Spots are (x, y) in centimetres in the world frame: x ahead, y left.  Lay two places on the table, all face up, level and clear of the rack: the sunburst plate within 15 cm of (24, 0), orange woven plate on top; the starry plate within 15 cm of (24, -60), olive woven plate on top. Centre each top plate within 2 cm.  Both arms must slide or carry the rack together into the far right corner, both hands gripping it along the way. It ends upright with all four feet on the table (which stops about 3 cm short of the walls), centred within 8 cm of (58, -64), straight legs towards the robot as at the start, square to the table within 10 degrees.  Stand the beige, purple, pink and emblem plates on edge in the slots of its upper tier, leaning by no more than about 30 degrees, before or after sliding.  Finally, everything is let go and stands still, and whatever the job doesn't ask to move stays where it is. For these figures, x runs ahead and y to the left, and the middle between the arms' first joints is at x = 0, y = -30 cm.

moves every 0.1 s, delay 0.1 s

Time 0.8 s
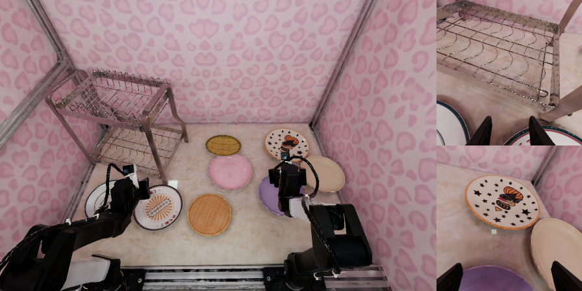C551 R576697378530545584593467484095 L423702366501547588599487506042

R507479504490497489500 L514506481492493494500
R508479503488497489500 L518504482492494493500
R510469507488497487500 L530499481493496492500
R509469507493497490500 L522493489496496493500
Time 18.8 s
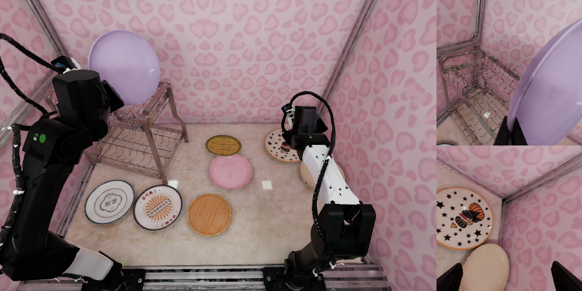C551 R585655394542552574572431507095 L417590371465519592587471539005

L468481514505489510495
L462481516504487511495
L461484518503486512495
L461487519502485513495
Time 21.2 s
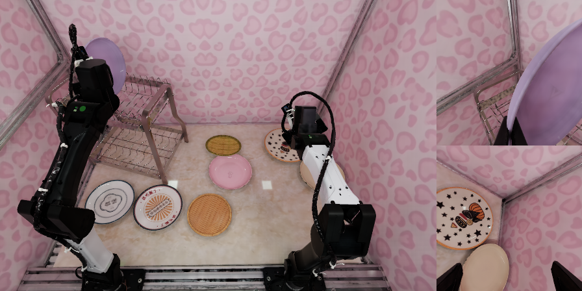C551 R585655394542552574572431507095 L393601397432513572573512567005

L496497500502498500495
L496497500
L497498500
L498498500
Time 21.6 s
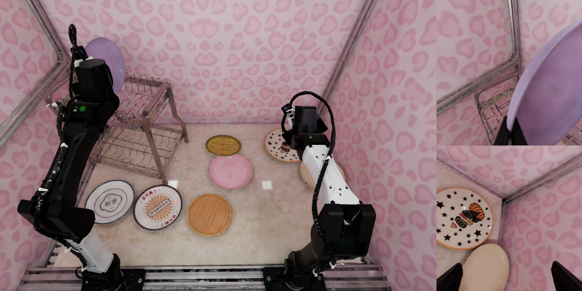C551 R585655394542552574572431507095 L393601397431512572573512568005

hold
hold
hold
hold
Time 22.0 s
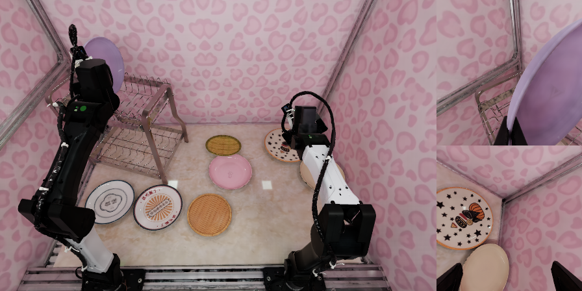C551 R585655394542552574572431507095 L392601397430512571572512569005

L500498499
L500499499
L500501498500499500495
L500506497498499501495
L500510497496499501495
L500516497493499502495
L501518496492499502495
L501520495492500502495
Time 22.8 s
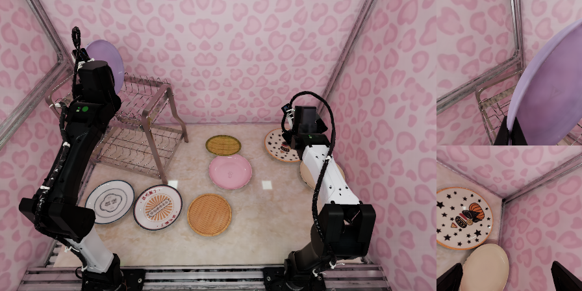C551 R585655394542552574572431507095 L392604397429513569571515569005

L502519495493500502495
L502515494494501501495
L502504491
L502504492
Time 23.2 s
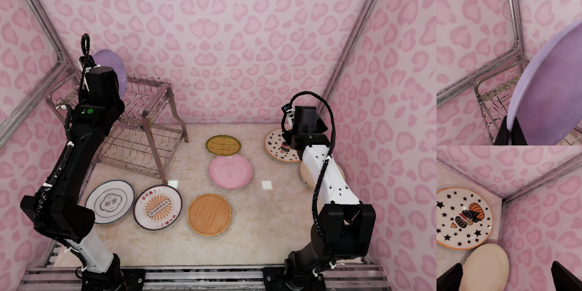C551 R585655394542552574572431507095 L392610398429516568570520569005

L503507492
L503508493498501501495
L503509493497501501495
L503509494496501501495
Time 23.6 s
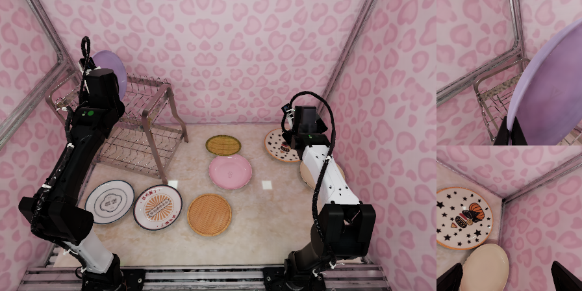C551 R585655394542552574572431507095 L392611398429516569570519569005

L502510494496501501495
L502509494496501501495
L501509494495500501495
L502508494495500501495
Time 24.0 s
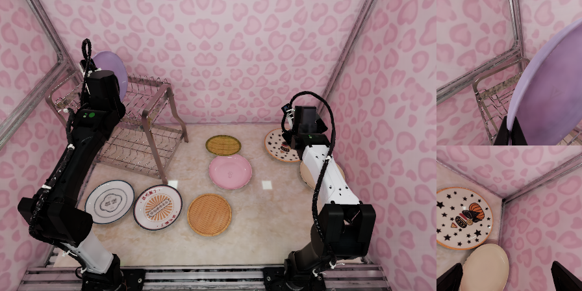C551 R585655394542552574572431507095 L392611398429515569570518569005

L501508494495500501495
L501508495495500501495
L501508495495500501495
L501508495495500501495
L500507495495500501495
L499506496496500501495
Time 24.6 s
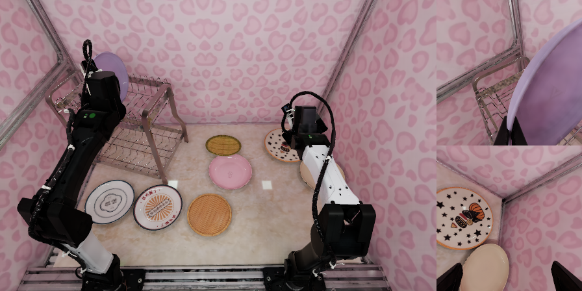C551 R585655394542552574572431507095 L393612397430516569571519568005

L498503497497500501495
L498502498
L498502499
L498501500
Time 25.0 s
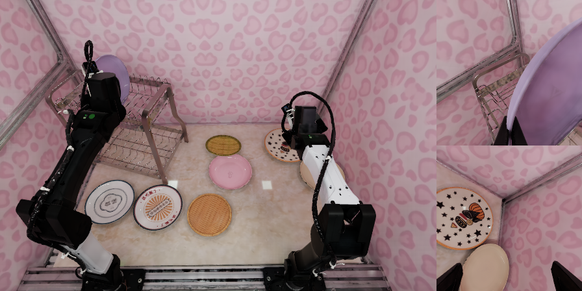C551 R585655394542552574572431507095 L393613396430517569571521567005

L498500500
L498500500
L498500500
L498500500
L498500500
L498500500
L498500500
L498500500
L498500500500499501514
L498500500500499501513
L499500500500499500510
L505499503
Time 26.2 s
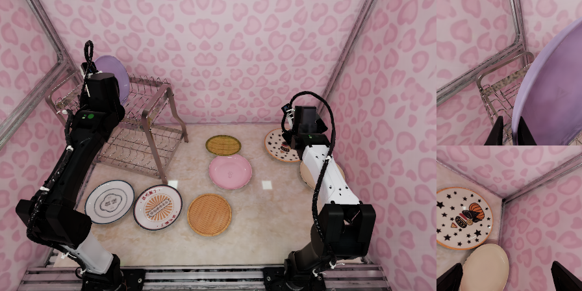C551 R585655394542552574572431507095 L392613396428518567569524568018

L505499503502502498500
L505499503
L505499502502501498512
L504499502502501499512
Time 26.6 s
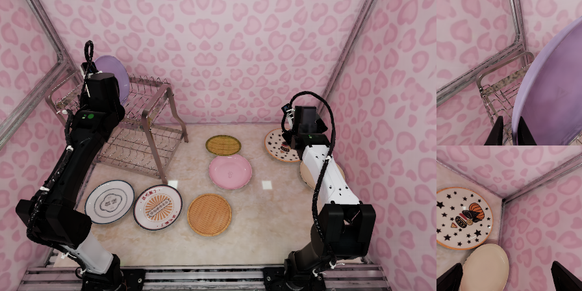C551 R585655394542552574572431507095 L391613395428518567569524568023

L504498503502502499507
L503498503502502499500
L503498503502502499500
L503498503
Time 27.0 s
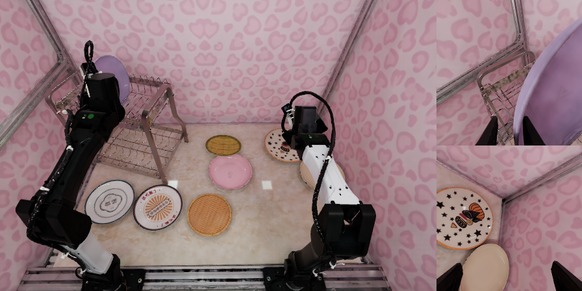C551 R585655394542552574572431507095 L391614395428518567569524568029

L505497501
L506497499
L510496493
L513495488
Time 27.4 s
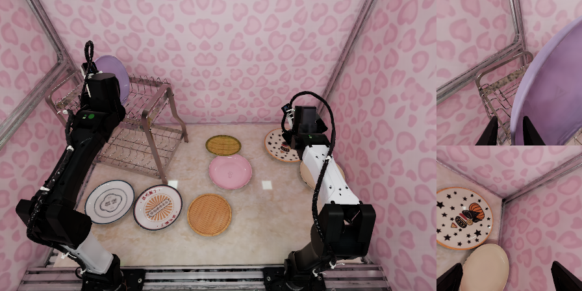C551 R585655394542552574572431507095 L393614396429518568570523567029

L511494476501503500500
L506493466501503500500
L500490465501503500500
L498487469502504500500
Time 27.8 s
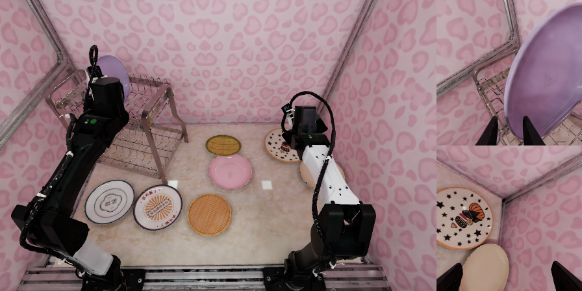C551 R585655394542552574572431507095 L397613390432518571573522565029

L498493476500505500500
L499501481498505501500
L499501485498505502500
L499501486497505502500
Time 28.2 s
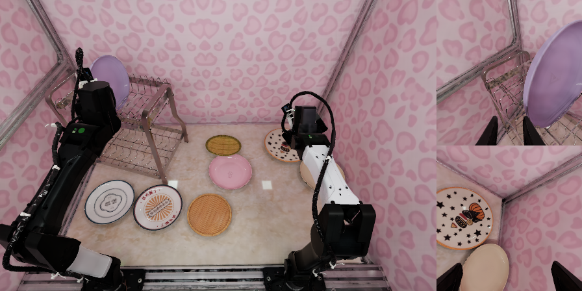C551 R585655394542552574572431507095 L396611384435517574576520562029

L499499488498504502500
L498497488499504501500
L496499487499503502500
L495500487498503502500
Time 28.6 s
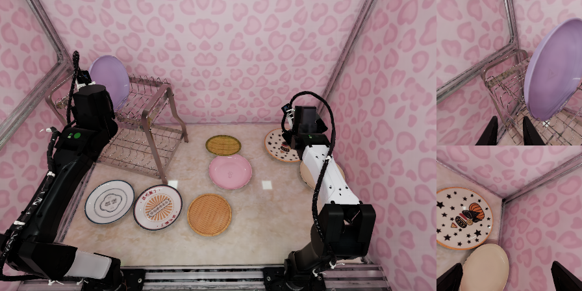C551 R585655394542552574572431507095 L397611381438517576578520559029

L495499488498503502500
L497498491
L497500493
L498502495
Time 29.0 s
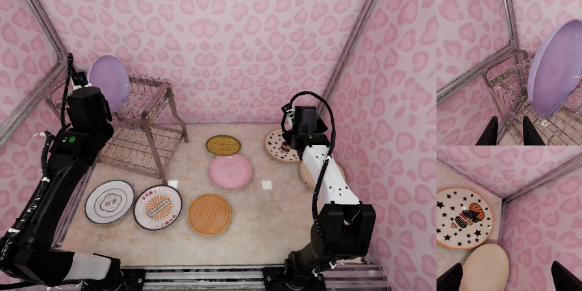C551 R585655394542552574572431507095 L396610380439517578579519558029

L497502495
L497501495
L497501495
L499500496
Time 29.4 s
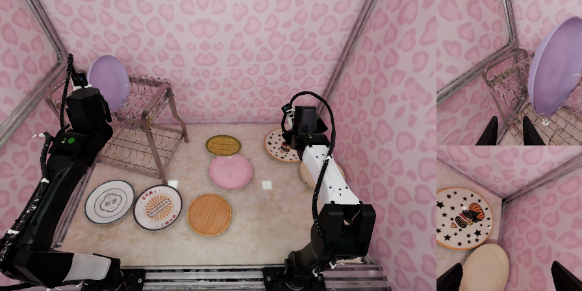C551 R585655394542552574572431507095 L396610379440517578579521557029

L499501498
hold
hold
hold
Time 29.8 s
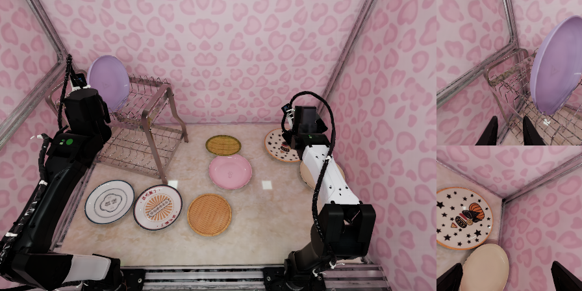C551 R585655394542552574572431507095 L395610378440517578579522557029

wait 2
L500506498500502496505
L501512495500503492505
L498522485499506486508
L497527477500507480506
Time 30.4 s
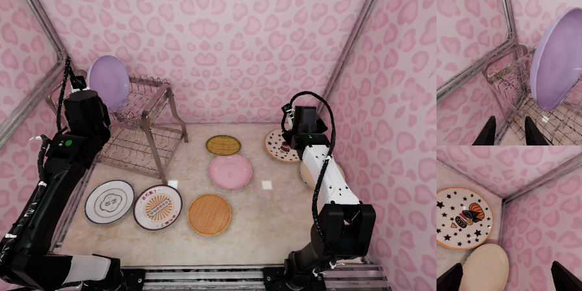C551 R585655394542552574572431507095 L395614377442522579582520554036

L494531471500507477505
L496532471500507475500
L499529479500507478500
L501532482499507478500
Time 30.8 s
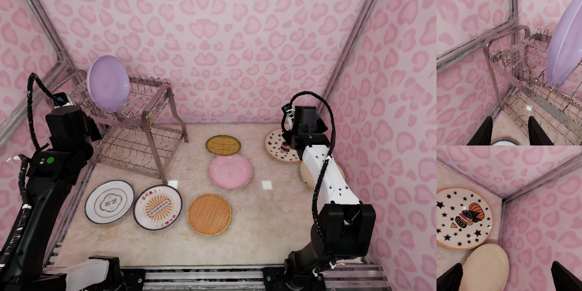C551 R585655394542552574572431507095 L389623366451533580586503551041

L501536483499507478500
L501533484499506480500
L502532483499507480500
L503531484500507479500
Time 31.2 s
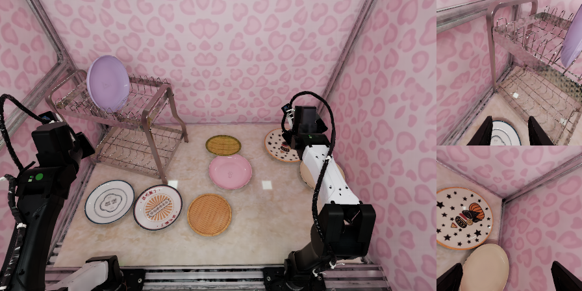C551 R585655394542552574572431507095 L387634359461544581586488549041

L503528486500506481500
L505530486499507480500
L505531486500507480500
L505529488500506482500
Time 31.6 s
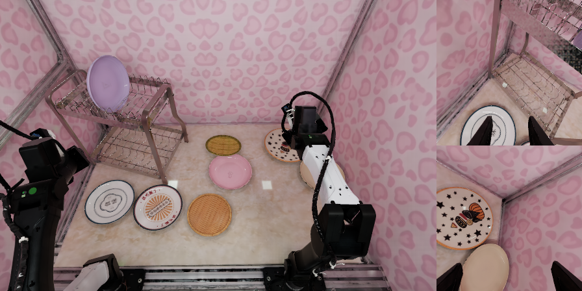C551 R585655394542552574572431507095 L384644352470552580583473548041

L506530487500506481500
L506530487500507481500
L503527487500506482500
L505529487500506482500
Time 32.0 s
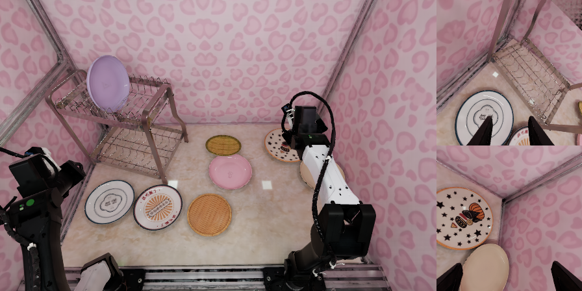C551 R585655394542552574572431507095 L381656345480558579577459549041

L506530487500507483500
L506529488500507485500
L505530487501507484500
L505530487502507484500
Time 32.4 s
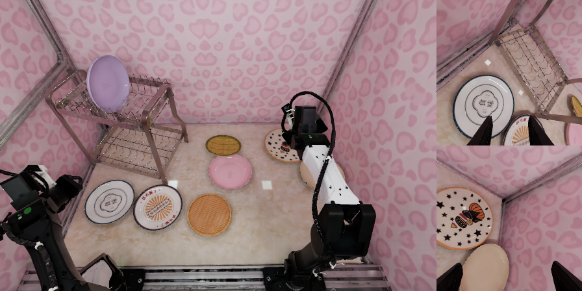C551 R585655394542552574572431507095 L380666340491562578569448550041

L504529488501506485500
L504531489501506485500
L503531489502506485500
L503530489502505486500
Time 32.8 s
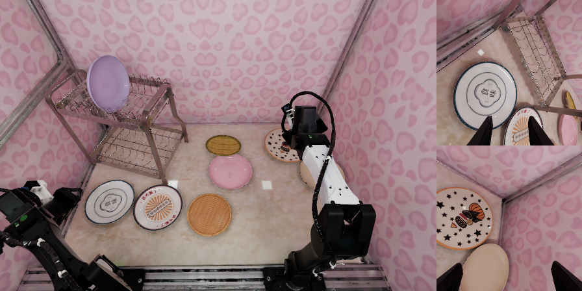C551 R585655394542552574572431507095 L378677334499563578560438551041

L502531489502504484500
L502532490502503484500
L501529490502502485500
L502530491502502484500
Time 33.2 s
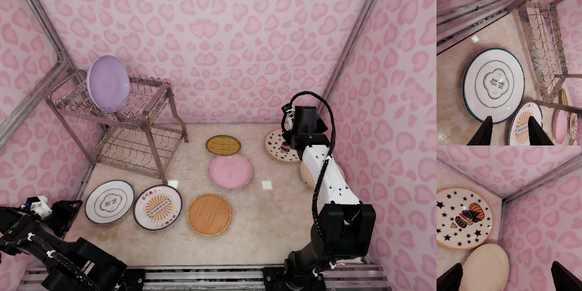C551 R585655394542552574572431507095 L376690329509564576546430554041

L502527493502502484500
L503525494502501484500
L505517497503501488500
L505512499504501489500
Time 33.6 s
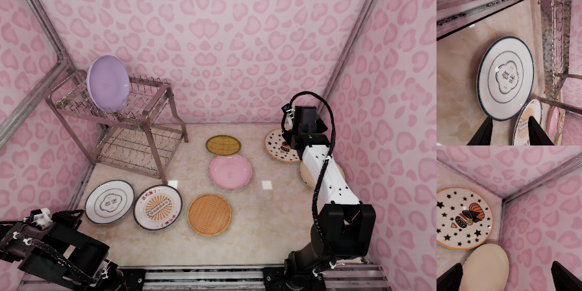C551 R585655394542552574572431507095 L375700326517564575534425556041

L504510500504501490500
L504510500503501490500
L504509500503501491500
L504507501503501492500
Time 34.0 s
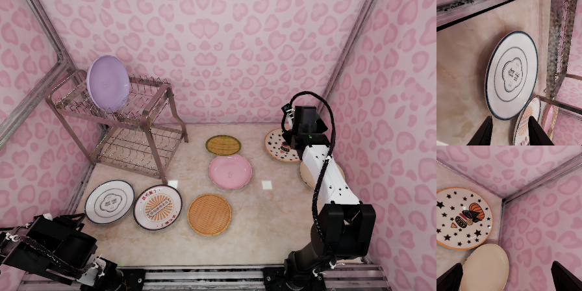C551 R585655394542552574572431507095 L375704325522562575528422556041

L504506501503501492500
L504505501503501492500
L505505502504500492500
L505503502504500492500
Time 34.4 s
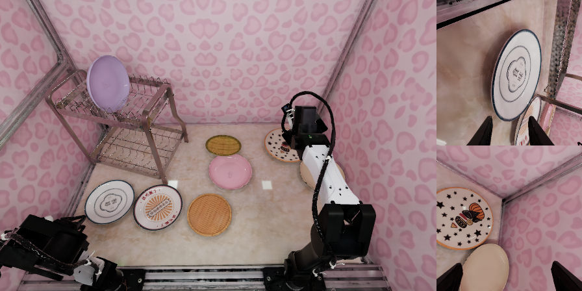C551 R585655394542552574572431507095 L374707324525561576525421556041

L505501503504500494500
L504499503503500495500
L504497503503500496500
L505497503503500496500
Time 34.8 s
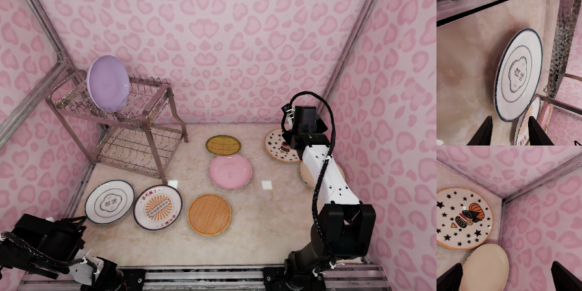C551 R585655394542552574572431507095 L374708324525560576524420555041

L505497503503500495500
L505497502503500495500
L505498502502501496500
L504498501501501497500
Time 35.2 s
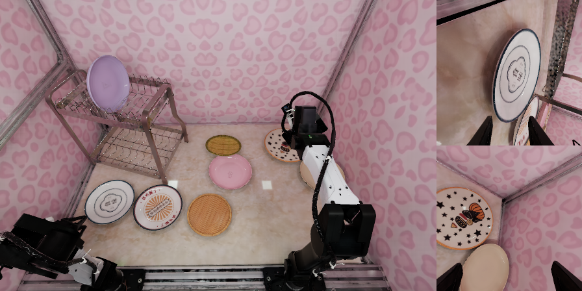C551 R585655394542552574572431507095 L375707325526558577522419554041

L503498501
L502499500
hold
hold
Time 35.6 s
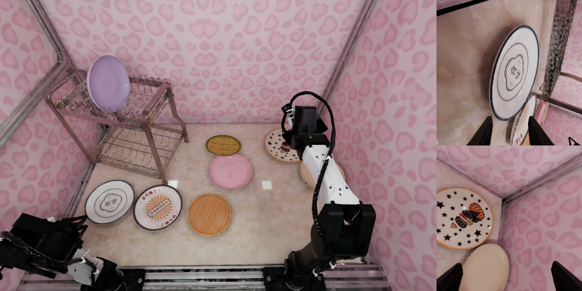C551 R585655394542552574572431507095 L376707325528557577521418553041

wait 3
L499503502
L500505503
L502513507
L505520511
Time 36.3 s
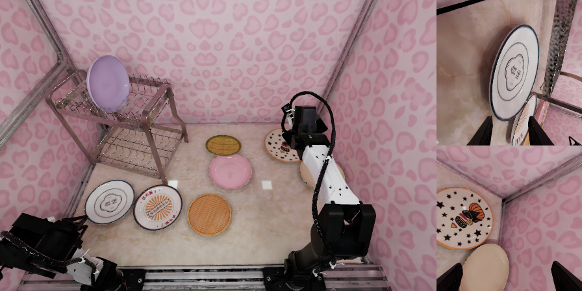C551 R585655394542552574572431507095 L376708326528557577522418553041

L507524515
L504524518
L499517518501496501492
L496513517502496501492
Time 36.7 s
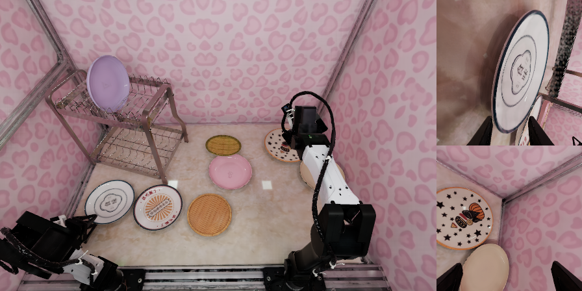C551 R585655394542552574572431507095 L381715330531558576521418554038

L494507513502496502494
L494505510502496501500
L495502505501497501489
L496501502501498501490
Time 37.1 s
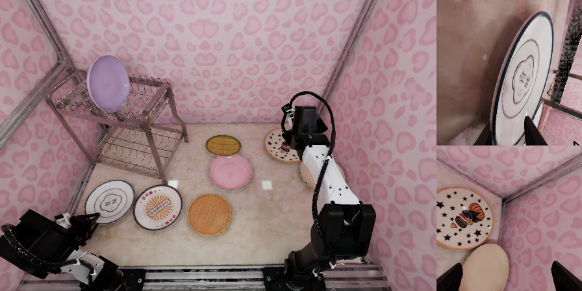C551 R585655394542552574572431507095 L380717333529557577520418553027

L497501501501498501472
L498501501501499501477
L498501501501499501493
L499501501501499500495
